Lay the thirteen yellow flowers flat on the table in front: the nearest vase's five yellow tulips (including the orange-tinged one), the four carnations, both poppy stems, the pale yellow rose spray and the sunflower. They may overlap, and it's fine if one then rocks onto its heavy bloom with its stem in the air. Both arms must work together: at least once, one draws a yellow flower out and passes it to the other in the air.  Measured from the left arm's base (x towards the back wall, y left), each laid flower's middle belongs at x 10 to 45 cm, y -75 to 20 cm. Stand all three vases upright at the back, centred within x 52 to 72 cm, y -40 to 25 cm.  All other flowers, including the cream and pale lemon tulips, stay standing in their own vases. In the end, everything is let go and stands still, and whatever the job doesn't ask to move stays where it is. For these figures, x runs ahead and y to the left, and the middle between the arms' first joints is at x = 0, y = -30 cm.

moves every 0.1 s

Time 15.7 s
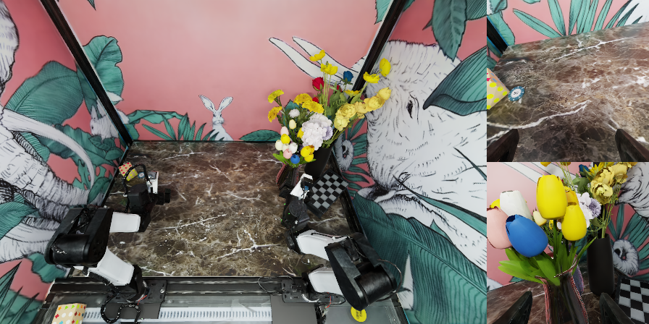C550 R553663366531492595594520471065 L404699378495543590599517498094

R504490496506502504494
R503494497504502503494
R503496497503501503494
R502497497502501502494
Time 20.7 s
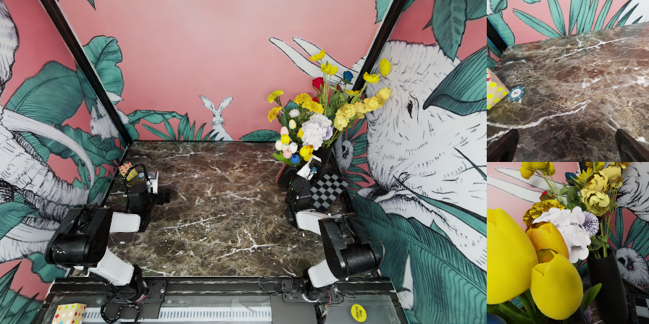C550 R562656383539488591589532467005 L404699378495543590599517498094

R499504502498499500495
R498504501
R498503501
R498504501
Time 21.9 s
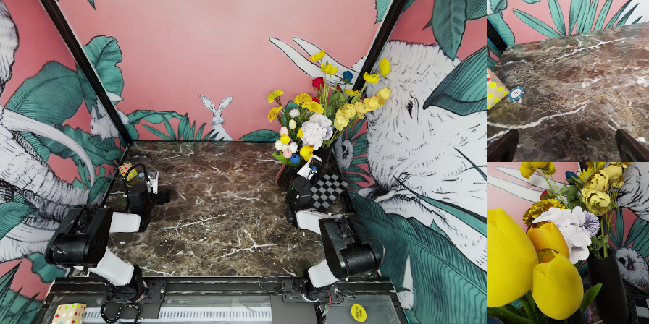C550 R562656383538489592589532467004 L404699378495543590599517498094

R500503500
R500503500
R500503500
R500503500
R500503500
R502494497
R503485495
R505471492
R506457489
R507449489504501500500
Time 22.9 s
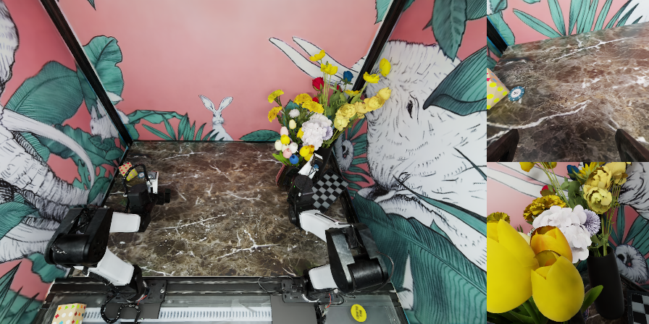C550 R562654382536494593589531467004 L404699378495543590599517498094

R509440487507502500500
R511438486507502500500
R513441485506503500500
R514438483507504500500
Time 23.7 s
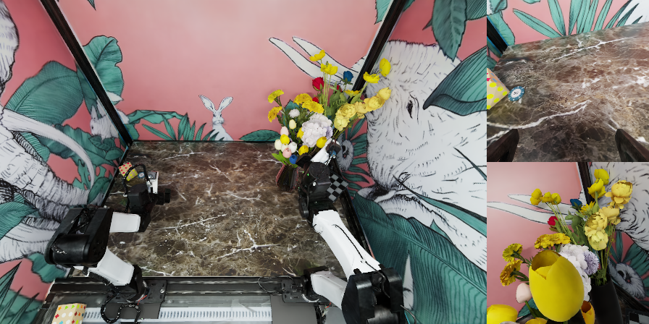C550 R565629376535492593589533469004 L404699378495543590599517498094

R515440477507504500500
R515438475508504500500
R515439474507504499500
R515443475506504499500
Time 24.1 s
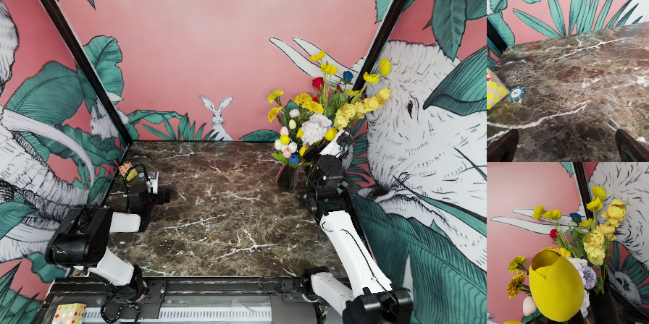C550 R568617373535491593589535469004 L404699378495543590599517498094

R516440473507504499500
R516439471507503499500
R515442472507503499500
R517444466507503499500
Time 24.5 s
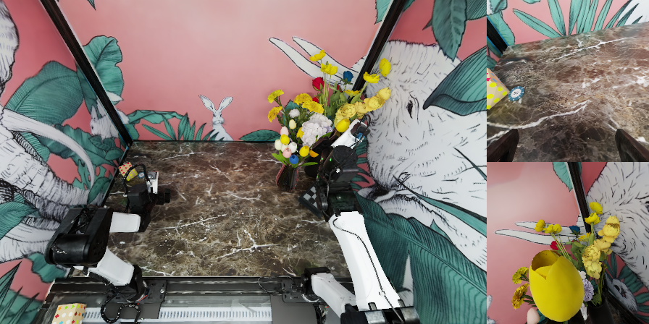C550 R571605369536491593588535470004 L404699378495543590599517498094

R518447461507503499500
R520450459507504499500
R521454453508503499500
R522460449508503499500
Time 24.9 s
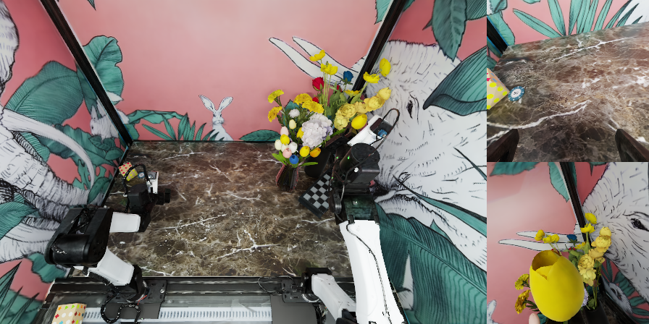C550 R576596361536490593588538470004 L404699378495543590599517498094

R524464445508503498500
R518466453508503497500
R509467459507497494500 L507495497501502499495
R499471466505490492500 L513489495502504498495
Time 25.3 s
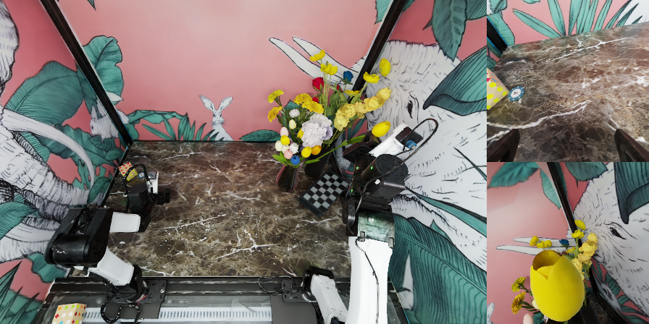C550 R584592350537490592587539469004 L405699378495543590599517497091

R483478478503486490500 L523480490503507497494
R464481488504482489500 L531473486504509496494
R451481495505480489500 L533475484503510495494
R453483496505483488500 L533478483502510494494
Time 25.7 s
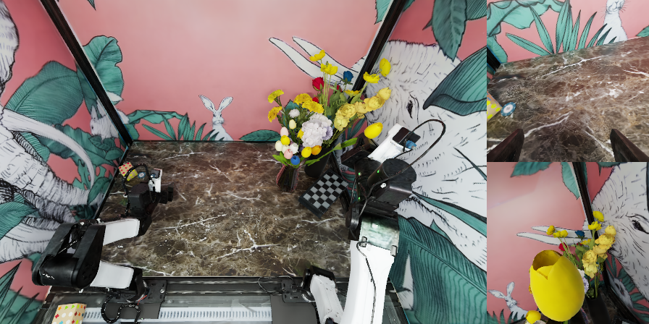C550 R575593350518492598592536486004 L414688376505535594598515490083

R457486496505487488500 L532483482500510494494
R458488497505488488500 L534483480500510494494
R473488494506494489500 L526489484499508495494
R477488494506497490500 L525489484499508495494
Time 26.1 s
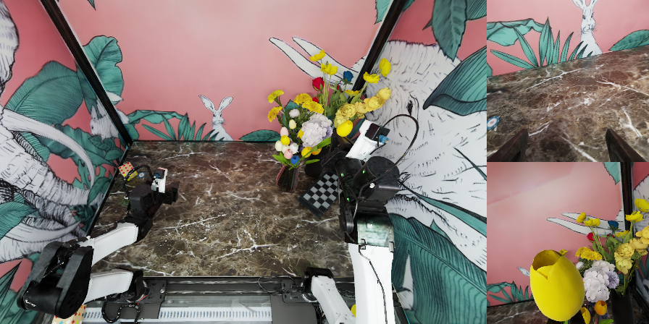C550 R560595352497494600595531505004 L424680371516530594597511480074

R476488496507497490500 L526489484499508495494
R469489498507495490500 L531483482500510495494
R481487496508498492500 L526484485500508496494
R482486498508498492500 L524482486501507496494
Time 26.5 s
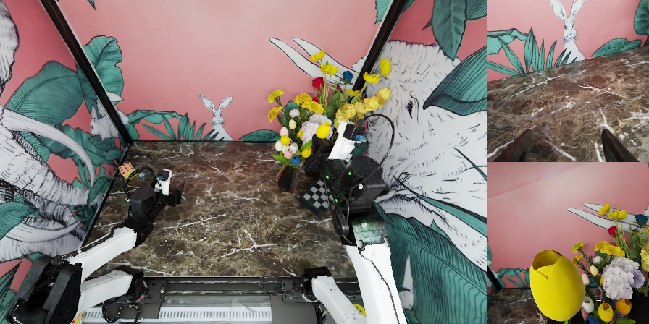C550 R547598353483497599595526517004 L432675367526528592595508471066

R479485500509497493500 L525479486501508495494
R471486502509495492500 L530472485503509494494
R479483500510497494500 L523472490503507495494
R481482500510498494500 L524471490503507495494
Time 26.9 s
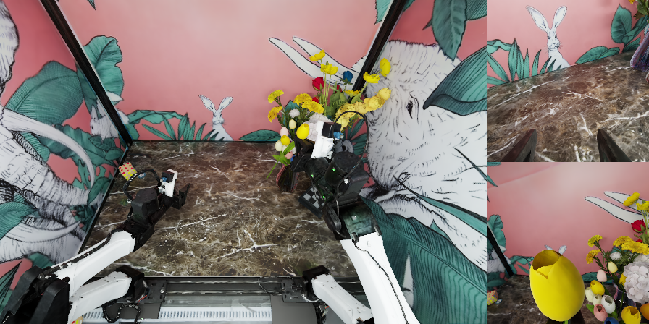C550 R535602356471502596593522528004 L441669362536524590592505462058

R479482500510497494500 L525472489502507495494
R472482501510494494500 L530468485503509494494
R480478499512496496500 L523472488503507495494
R480476499512496496500 L521471489503506495494
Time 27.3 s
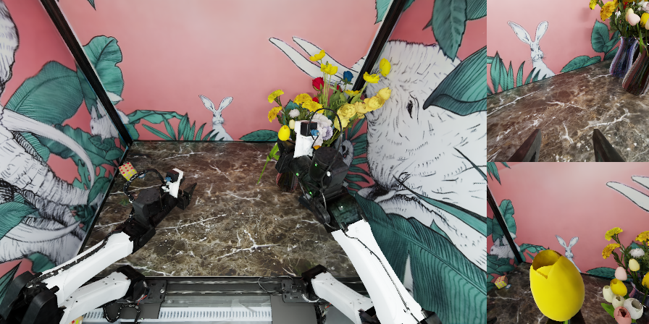C550 R524607358461507592591519537004 L450661358546520587588503453049

R476474498513494497500 L522471488503507495494
R468475498512492496500 L528466485503509495494
R478472499513495498500 L521470487503506495494
R478469498513494498500 L521469487503506495500
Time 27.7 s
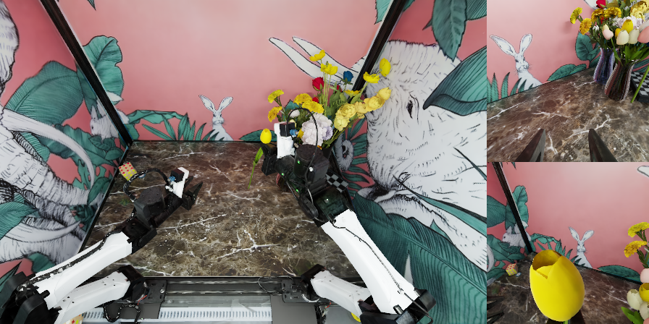C550 R512612359451513586587516547004 L459654354555515582583501444041

R476465497514492499500 L521470486503506495500
R468465496514489499500 L526466484504508494500
R475466496514492500500 L519470488503506495500
R477468496513492500500 L517471490503505495500
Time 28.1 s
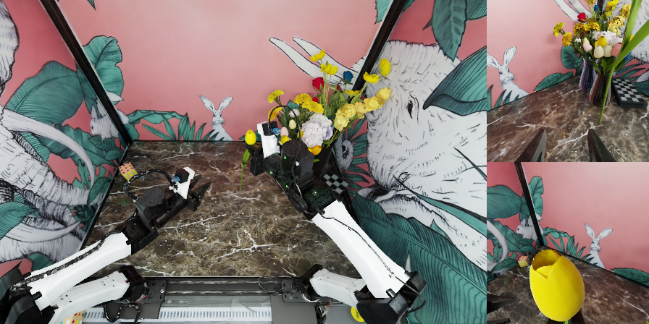C550 R501614360441516579581514557004 L467646349563510577578500437041

R480466497513493500500 L516474491502505496500
R480463497514493501500 L517476490502505496500
R483466497514494501500 L516479491502505497500
R487468497513496501500 L512484493501503497500
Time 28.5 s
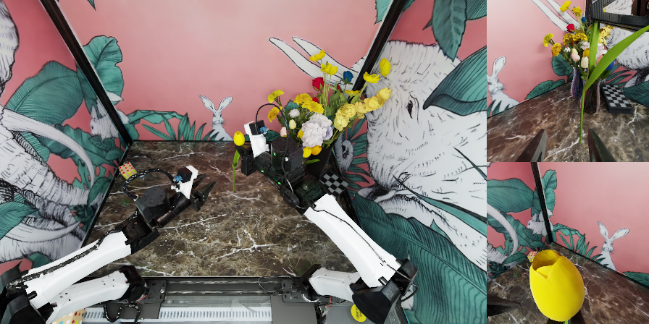C550 R493615360434519573575512565004 L472640346568506573574500432041

R493465497514498502500 L508487496
R495463498514499503500 L506487497500501498500
R497463498514499503500 L505487498500501498500
R496463499514499503500 L505487498501501498500
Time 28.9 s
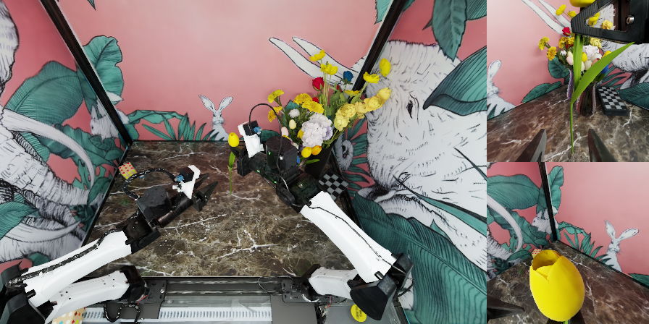C550 R489616359431520570573512568004 L474638344569504572572500431041

R496464499513499503500 L506488497
R496465498513499503500 L506489497500502498500
R497465498513500503500 L506488498
R500465498513500503500 L503489499
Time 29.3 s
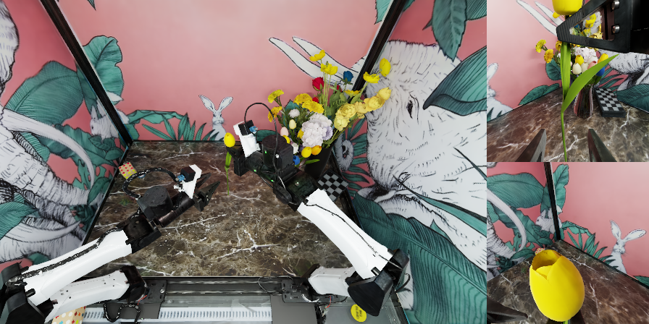C550 R486616359429520568570512570004 L476636344571503571571500429041

R503465499513501503500 L502492499
R505464500513502503500 L501494499
R506464500513503503500 L501494499
R506465500513503503500 L501494500
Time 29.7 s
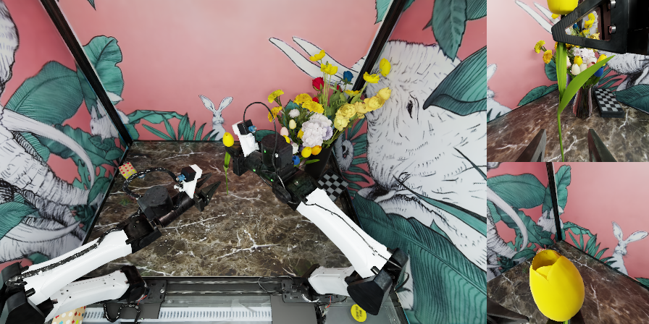C550 R486615359429520567570511571004 L476636343571503570570500429041

R506467500513503503500 L500494500
R506470500512503503500 L500495500
R505475500509502503500 L500498500
R505482499506502503500
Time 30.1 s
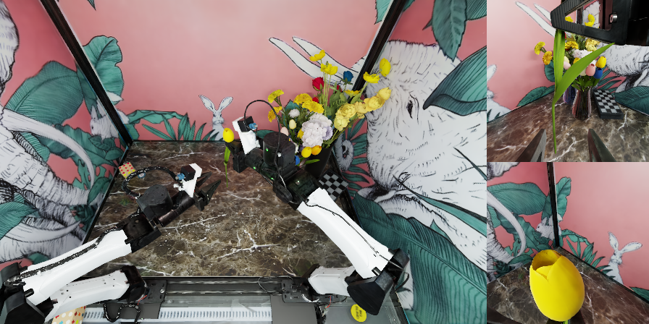C550 R486610359429513569570506571004 L477634343571503570570499429041

R504487498504501502500
R503494498
R502499499
hold
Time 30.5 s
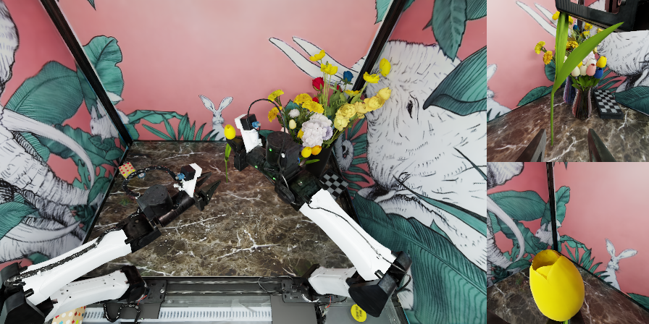C550 R487607359429510570571504571004 L476634343571503571571498429041

R500504500
R500504500
R500504500
R500504500
R500504500
R499504500
R499504500
R499504500
R500503500 L500499503502499501500
R500503500 L500498507504498503500
R500503500 L499497514508495507500
R500503500 L499495520512493510500
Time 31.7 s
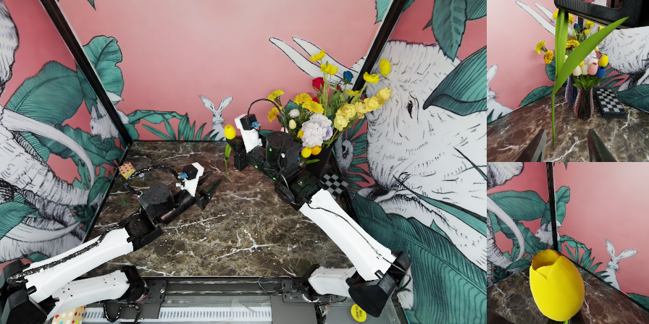C550 R487607359429510570571504571004 L477635345570504572572502430041

R500503500 L506494526512494509500
R500503500 L511493530510495506500
R500502500 L509493525507496503500
L509493521506498501500
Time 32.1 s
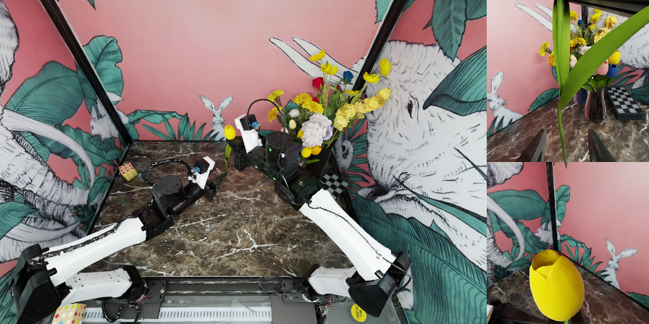C550 R487607359429510570571505571004 L482635353567505574573511433041

L508491518505498500500
L508491518505499500500
L508494515504499500500
L504496512503499500500
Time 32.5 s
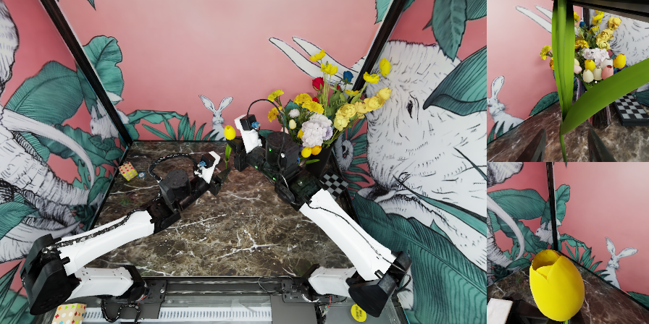C550 R487607359429511570571505571004 L485634357566503575574513434041

L504496510
L503496510
L504496510
L503497510
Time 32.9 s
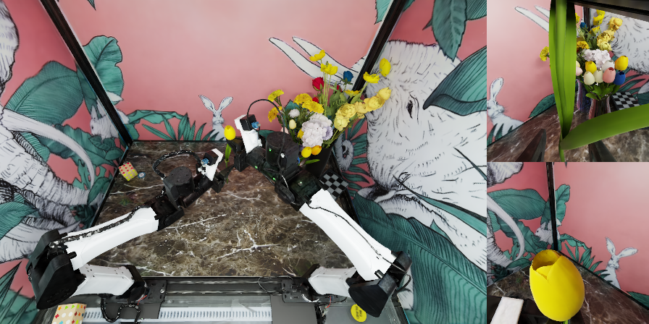C550 R487607359429511570571505571004 L487634360566503575574513434041

L504498510
L502498508
L500498506502500500492
L498498504502500500492
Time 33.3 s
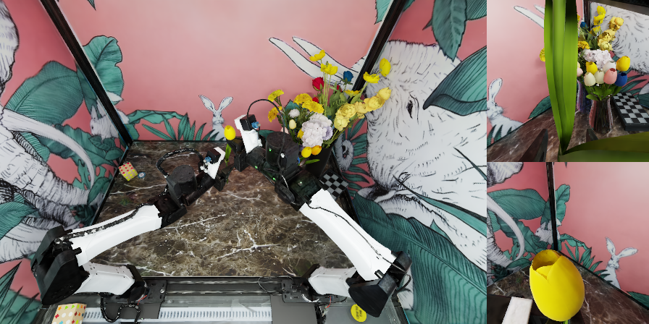C550 R487607359429511570571505571004 L488634361566503575574513434035

L498497504502500500484
L498497503502500500484
L498497503502500500484
L499498502502500500487
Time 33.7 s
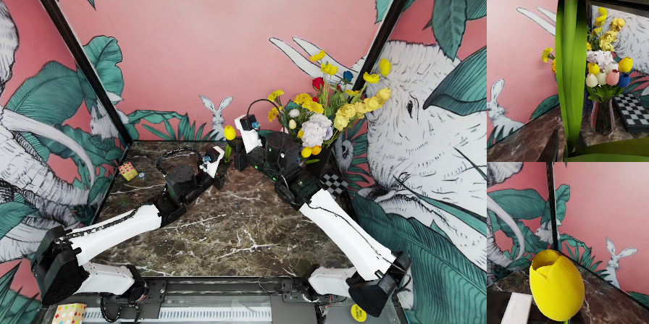C550 R487607359429511570571505571004 L488633362565502576575513435012

L500500501502500501489
L501501500501500501493
hold
hold
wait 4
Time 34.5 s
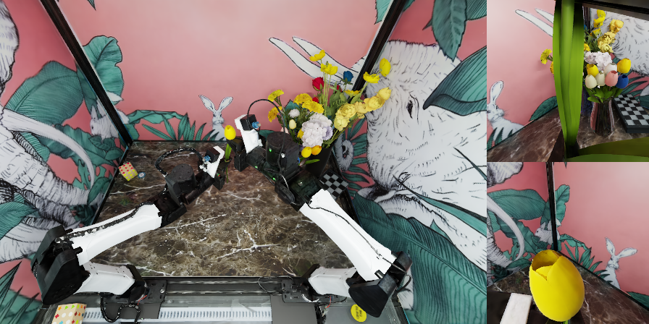C550 R487607359429510570571505571004 L488633362566501575574513434003

hold
hold
hold
hold
R499501500500500500528
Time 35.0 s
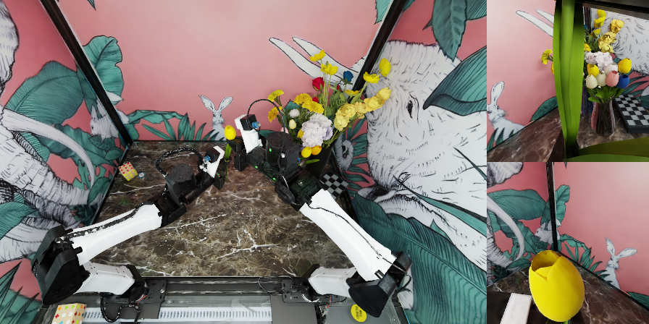C550 R487607359429510570571505571009 L488633362566501576575514435003

R500501501500500500528
R500500501500500500518 L501502499
L501501499
L501501499498502498498
hold
L501501498
